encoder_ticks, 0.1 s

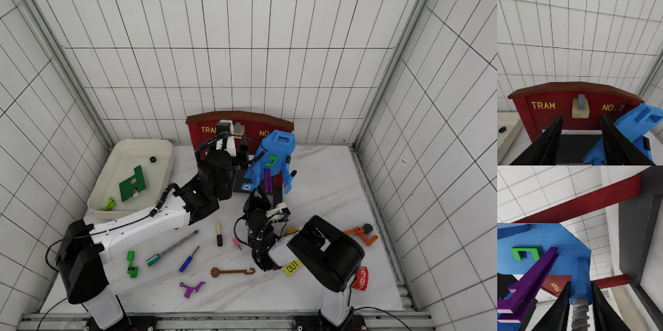R joints 45 105 35 71 45 107, 381 -89 156, 100 1 0, 0 30 -96, 26. L joints -51 100 85 16 -43 -5, 417 -23 365, 99 -14 0, -14 -99 9, 52. Camera -120 -62 880, 64 0 -76, 0 -100 0
2563,3247,2447,2852,2560,3269,26,1465,3187,3015,2226,1558,1996,52

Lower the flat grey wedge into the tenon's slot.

2565,3244,2445,2852,2561,3267,0,1461,3230,3065,2216,1517,2035,53
